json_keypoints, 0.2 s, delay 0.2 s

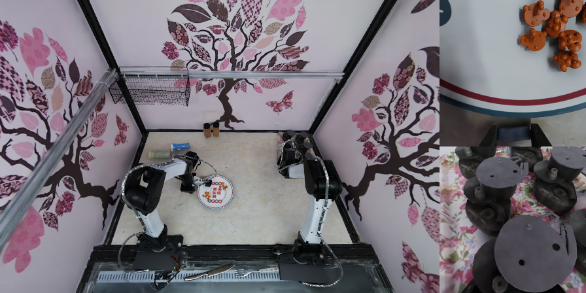R 503 -342 25, 75 -35 -57, -42 -91 1, 55. L 266 208 22, 0 -8 -100, -100 -1 0, 29. Camera -145 37 903, 63 4 -78, 7 -100 1
{"right": {"points": [413.7, -300.2, 93.3, 519.0, -307.9, 25.0, 487.6, -376.1, 25.6]}, "left": {"points": [266.4, 217.5, 142.1, 241.5, 208.1, 22.5, 290.9, 208.8, 22.4]}}

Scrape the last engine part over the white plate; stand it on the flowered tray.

{"right": {"points": [413.6, -300.4, 81.4, 511.2, -326.0, 14.3, 497.1, -357.2, 14.3]}, "left": {"points": [266.4, 217.5, 142.1, 256.2, 208.3, 22.5, 276.2, 208.6, 22.4]}}
